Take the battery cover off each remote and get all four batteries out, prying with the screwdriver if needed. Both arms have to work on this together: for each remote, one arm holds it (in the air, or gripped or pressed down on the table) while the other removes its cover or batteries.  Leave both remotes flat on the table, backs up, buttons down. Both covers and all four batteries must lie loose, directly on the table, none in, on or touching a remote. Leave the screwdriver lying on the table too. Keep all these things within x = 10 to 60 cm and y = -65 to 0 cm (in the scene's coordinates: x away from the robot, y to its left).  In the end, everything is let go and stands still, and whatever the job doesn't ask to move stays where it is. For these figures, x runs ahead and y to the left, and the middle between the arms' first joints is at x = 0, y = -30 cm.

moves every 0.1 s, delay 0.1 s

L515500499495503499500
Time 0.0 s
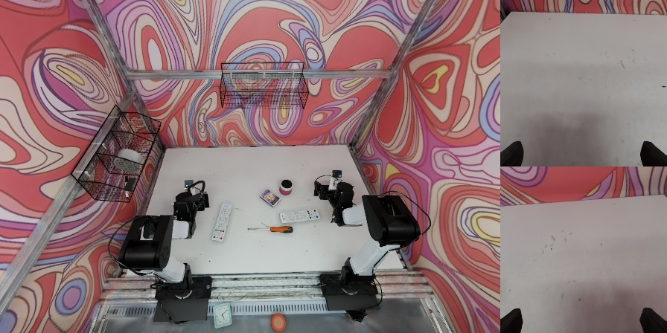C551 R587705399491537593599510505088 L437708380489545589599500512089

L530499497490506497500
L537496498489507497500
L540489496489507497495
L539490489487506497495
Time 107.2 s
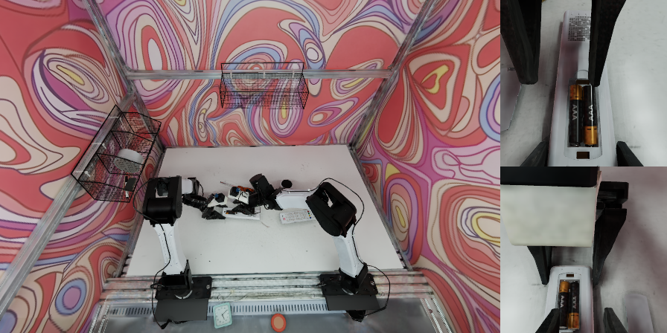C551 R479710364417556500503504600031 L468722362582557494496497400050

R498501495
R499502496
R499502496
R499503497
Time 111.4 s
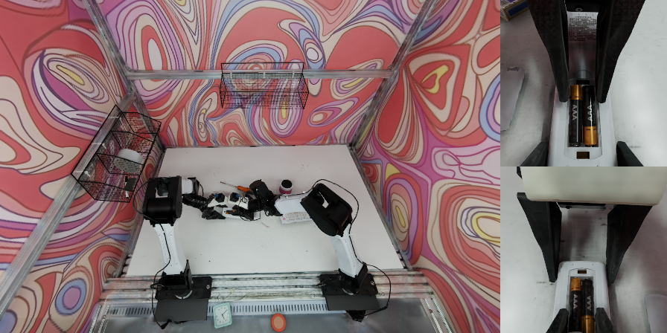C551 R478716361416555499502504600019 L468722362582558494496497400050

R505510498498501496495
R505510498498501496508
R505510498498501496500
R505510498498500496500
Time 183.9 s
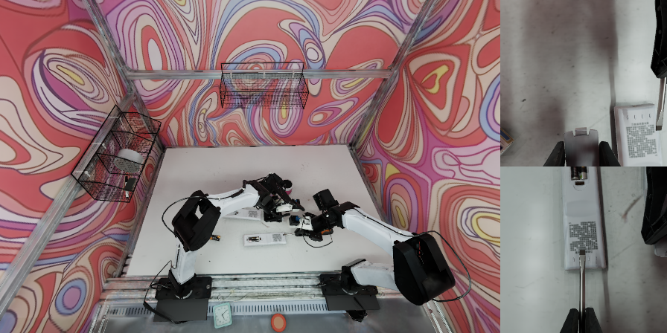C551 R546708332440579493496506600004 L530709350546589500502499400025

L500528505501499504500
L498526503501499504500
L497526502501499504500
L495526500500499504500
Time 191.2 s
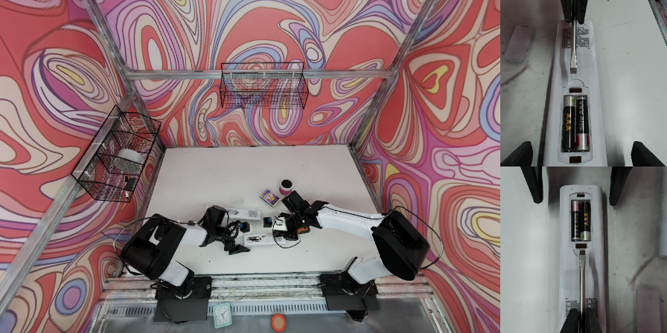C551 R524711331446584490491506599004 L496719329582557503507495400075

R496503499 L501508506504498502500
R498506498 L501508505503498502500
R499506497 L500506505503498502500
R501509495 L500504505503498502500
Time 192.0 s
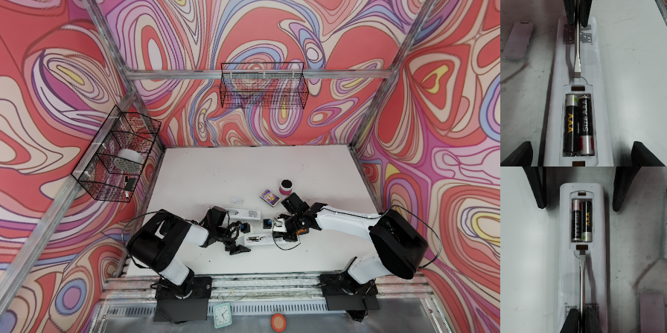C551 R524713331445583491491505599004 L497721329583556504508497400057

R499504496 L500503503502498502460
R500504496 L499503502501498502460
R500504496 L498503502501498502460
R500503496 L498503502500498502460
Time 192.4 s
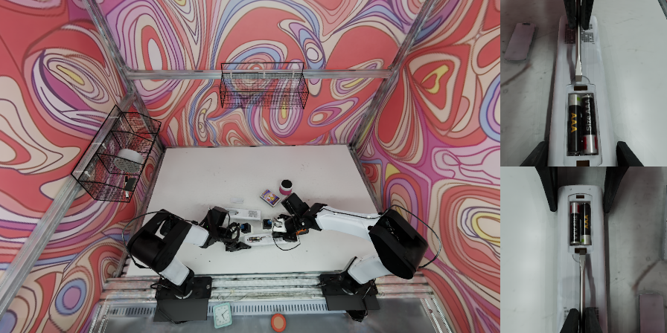C551 R524714331445583491490505599004 L497721330582556506508498400051

R499501497 L498503501
L498503501
L498503500
L498503500
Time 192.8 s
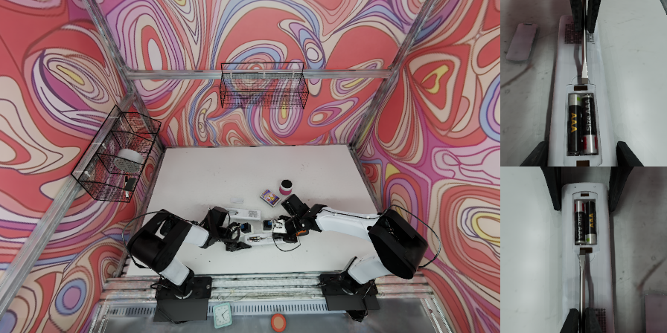C551 R524714331444583490491505599004 L497721330582556506509499400051

L498503500
L498502500
L498502500
L498502499
L498502499
L498502499
L498502499
L498502499
L498502499
L498502499
L499502499
L499502499
L499502499
L499502499
L499502499
R500502500500499499497 L499502499
R499504500500498499497 L499501499
R498506500500496499497 L499501499
R497507500500496500497 L499502499
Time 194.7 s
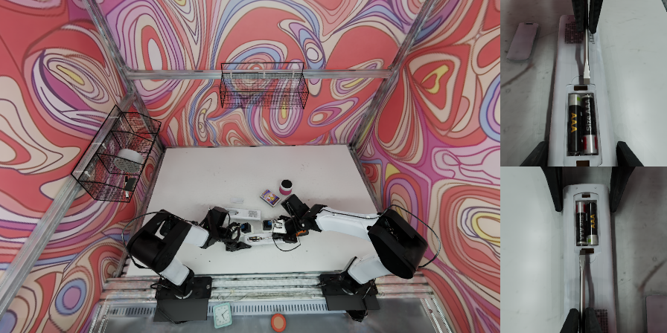C551 R524715330445583489490506599004 L497721330582557507509499400051

R496505501500496500497 L499502499
R497504501 L500501498
R498505501 L500501498
R499505500 L500501499
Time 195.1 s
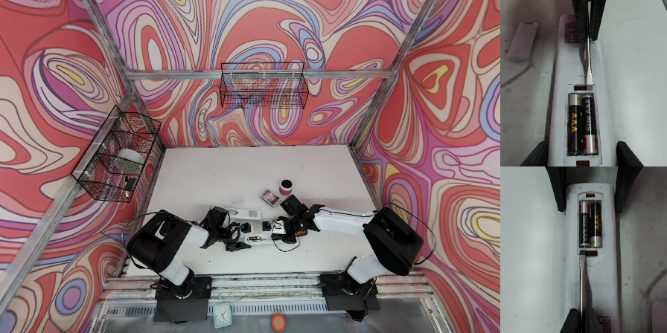C551 R523715330444582488488507599004 L497721330582557507509499400051

R501507499500499496497 L499501499
R503509498500499495497
R505511497499499494497
R507512495498500493497
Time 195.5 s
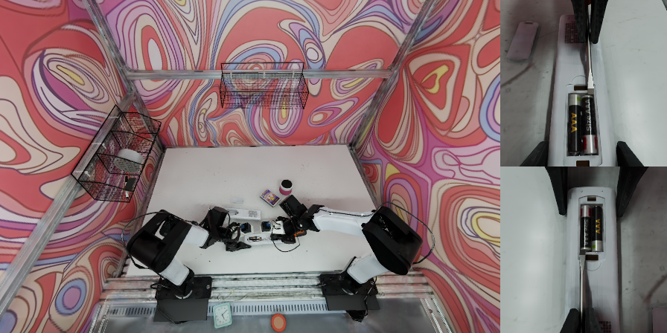C551 R522716330443581487487506599004 L497721330582557507509499400051

R507512495498500492497
R507512496498500493497
R507512496498500493497
R507512496498500493497
R507512496498500493497
R507512496498500493497
R507512496498500493497
R507512496498500493497
R501507497499498496497
R494502498500497499497
R488498499501496503497
R482494499502495506497
R483494499501495511497
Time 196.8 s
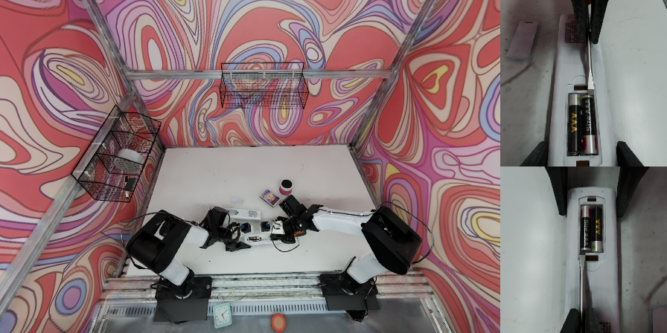C551 R522716330444582487487506599004 L497721330582557507509498400051

R483494500501495516497
R483494499501494518497
R483492499501494517497
R482490499502493516497
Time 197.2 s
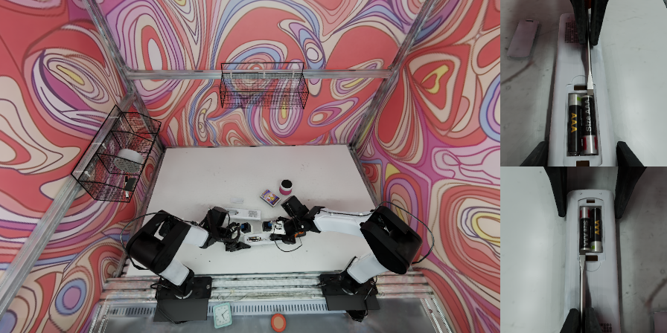C551 R521717330438577487487506599004 L497721330582557507510498401051

R482489499502493515497
R482489499502493516497
R482488499502493517497
R483487498502493516497
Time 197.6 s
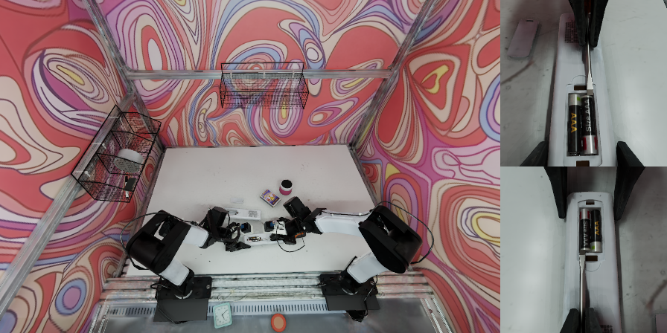C551 R521717330434574487487506599004 L497721330582557507510498401051

R483487498502493516497
R484487498502494515497
R484487498502494515497
R485487498501494514497
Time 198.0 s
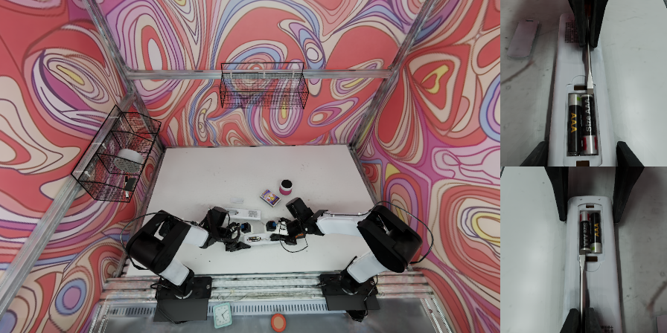C551 R521717330430570487486505599004 L497721330582558507510498401051

R486487498501494513497
R486487498501494512497
R486487498501494511497
R486488498501494510497
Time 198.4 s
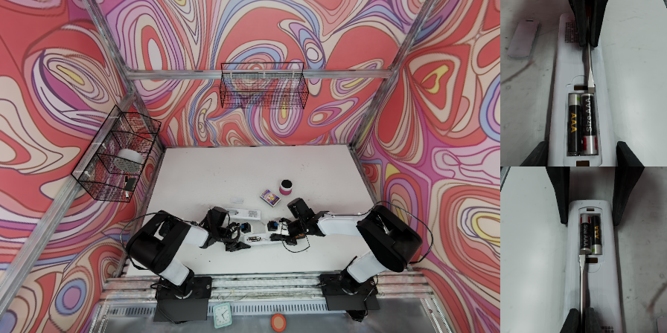C551 R521717330427567486486505599004 L497721330582558507510498401051

R486488498501494510497
R486488498502494510497
R486488498502494509497
R486488498502495509497
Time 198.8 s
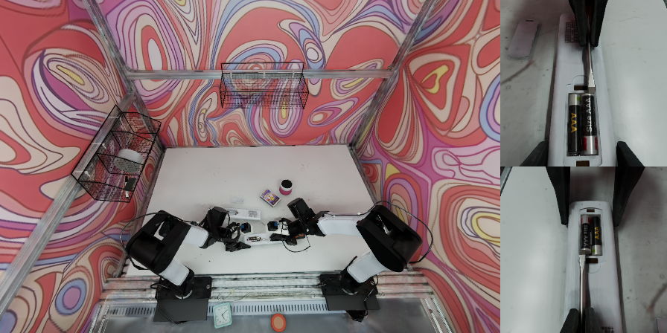C551 R521717330427567486486506599004 L497721330582558507510498401051

R486488498502495509497
R487489498502495510497
R487489498501495511497
R487489498501495512497
R488489498501495511497
R488490498501495510497
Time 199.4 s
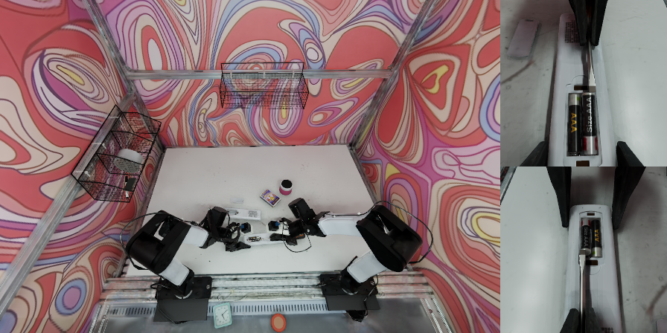C551 R521716330425564485485505599004 L497721330581558507510498401051

R489491498501495508497
R489492498501496507497
R490492499501496507497
R490492499501496507497
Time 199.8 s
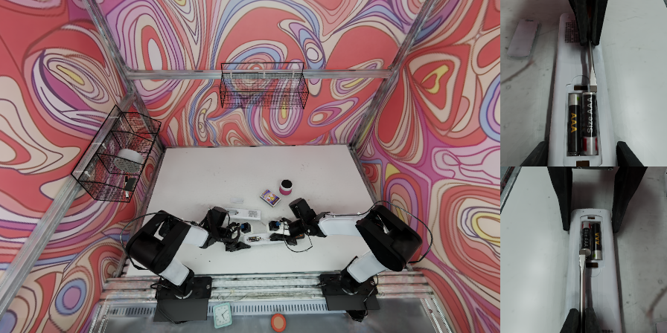C551 R521716330424563485485505599004 L497721330581558507510498401051

R490492498501496507497
R490493499501496506497
R490493499501496506497
R494494500501497505497
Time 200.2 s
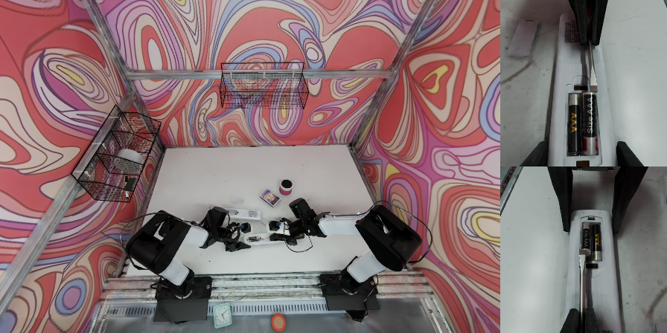C551 R521716330423562485485505599004 L497721330581558507510498401051

R497496501500499503497
R500498502500500502497
R504499504499501501497
R509495504500501496497
R513492503500500491497
R510486507501500486497
R505481514504500484497
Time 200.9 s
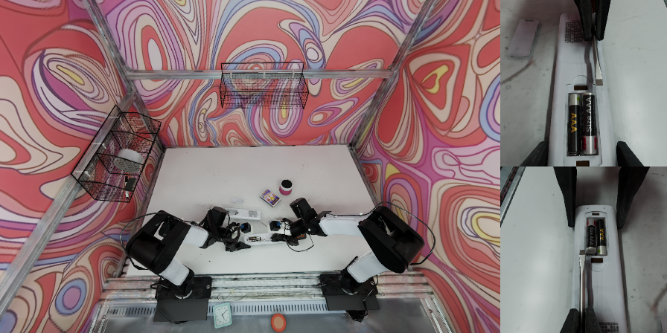C551 R522714329427566483484508598004 L497721330581558507510498401051

R500486516505501480497
R499495512504501477497
R501502507502501479497
R507509505500502484497
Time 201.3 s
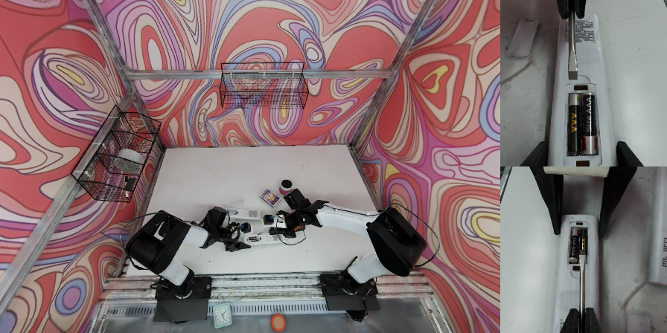C551 R519708333437576486483504599004 L497721330581558507510498401050

R511513503500503488497
R511513502500502492497
R508511502501502495497
R506510502501502496497
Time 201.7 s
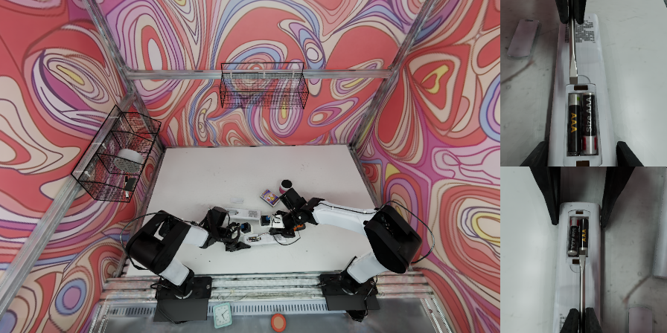C551 R521711333443581486485506599004 L497721330581558507510498401050

R506511502501502496497
R504510503502502497497
R503509504502501498497
R503507504
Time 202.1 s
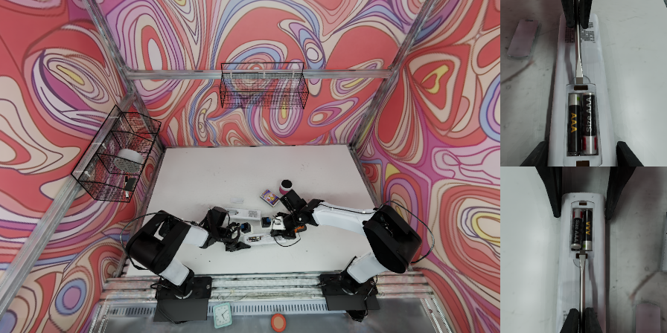C551 R522713332444581486485507599004 L497721330581558507510498401050

R502505505
R502504505
R502504505
R502504505
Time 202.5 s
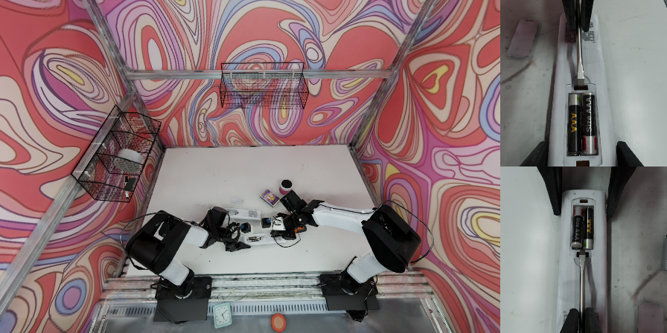C551 R522713332444581486485507599004 L497721330581558507510498401050

R502503504
R501502503
R501501502
hold
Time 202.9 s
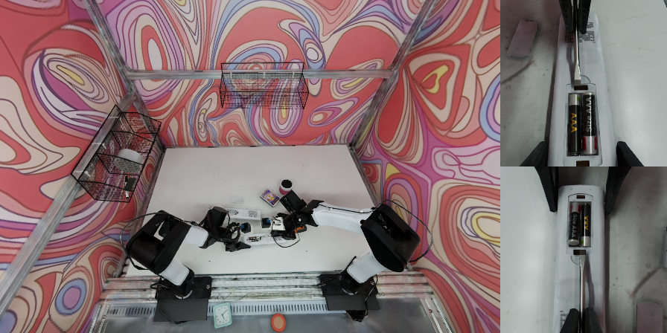C551 R522714333445582487486506599004 L497721330581558507510498401050

hold
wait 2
R499493500
R499486501
R497483504
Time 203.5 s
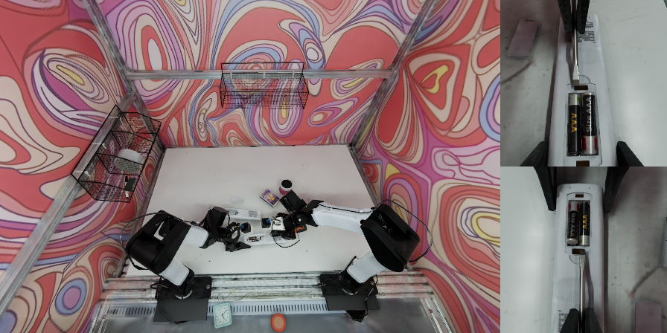C551 R523714333445583487486506599004 L497721330581558507510498401050

R495480509
R496485508
R499494503
R502502499
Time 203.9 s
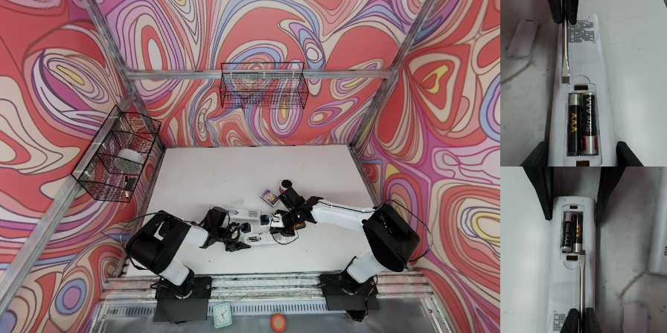C551 R521711335445582488485505599004 L497721330581558507510498401050

R503505498
R503506498
R503508498
R502508499
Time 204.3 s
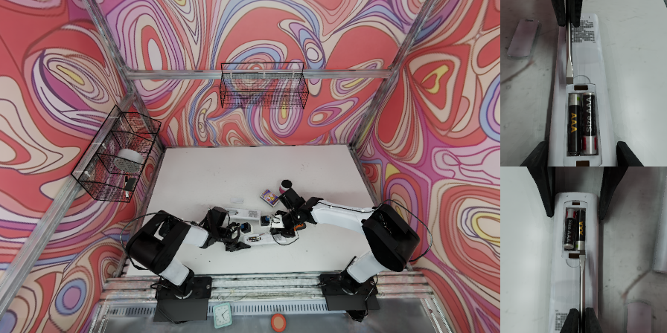C551 R522712334445583487485506599004 L497721330581558507510498401050

R502507499
R501504500
hold
R500499502
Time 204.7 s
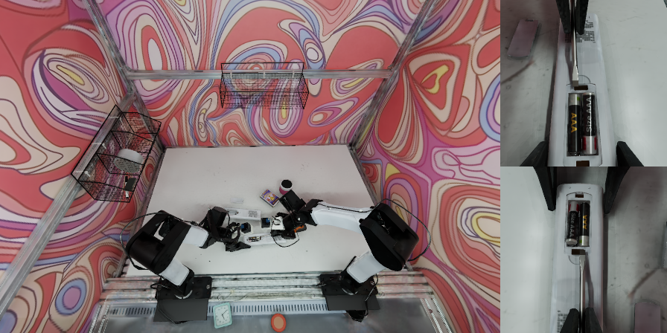C551 R522714334445583487485506599004 L497721330581558507510498401050

hold
hold
hold
hold
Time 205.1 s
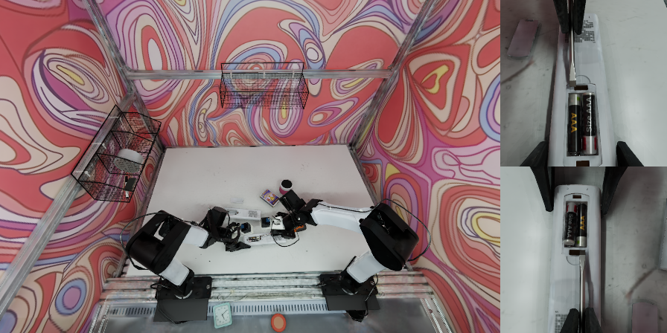C551 R522714334445583487486505599004 L497721330581558507510498401050

R500502499
R499504499
R498506499
R498506499
R498505499
